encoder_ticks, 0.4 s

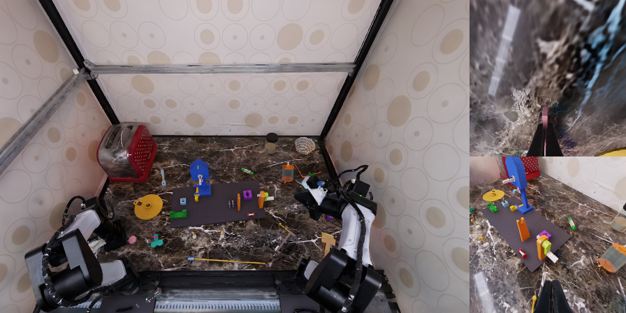R joints -35 66 48 -62 -61 -79, 242 -291 206, 56 69 -45, 78 -63 1, 0. L joints 29 73 31 -49 2 -85, 143 380 28, 0 -5 -100, 90 43 -2, 3. Camera -127 -56 885, 64 -1 -77, -1 -100 0
1652,2798,2597,1346,1349,1147,0,2382,2884,2403,1491,2068,1082,3

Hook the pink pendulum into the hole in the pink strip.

1652,2798,2597,1346,1349,1147,0,2489,2924,2518,1422,2069,1409,0
